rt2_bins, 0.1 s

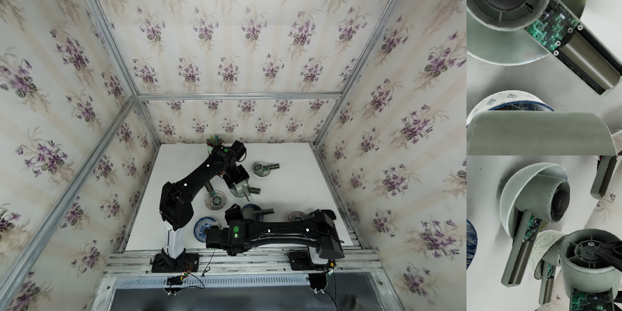R 158 30 198, 81 -5 -59, 56 38 74, 53. L 296 10 189, -3 -35 -94, 40 -86 31, 57. Camera -122 58 896, 65 -2 -76, -2 -100 1

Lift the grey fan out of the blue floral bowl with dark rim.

0 130 133 130 123 124 129 101 128 128 128 128 129 129 210
